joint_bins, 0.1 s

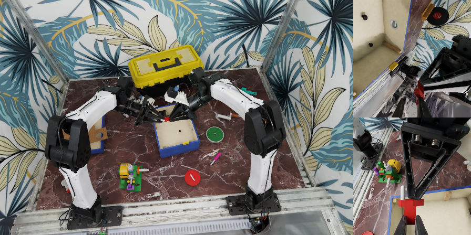R joints 23 111 92 -59 -57 -58, 313 -15 189, -23 82 -53, 96 11 -25, 13. L joints -19 110 86 -54 67 -36, 315 34 188, -24 -89 -38, 30 -44 84, 19. Camera -139 -7 882, 55 -3 -84, -8 -100 -1

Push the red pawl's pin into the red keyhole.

128 128 128 128 128 128 0 128 128 128 128 128 128 26
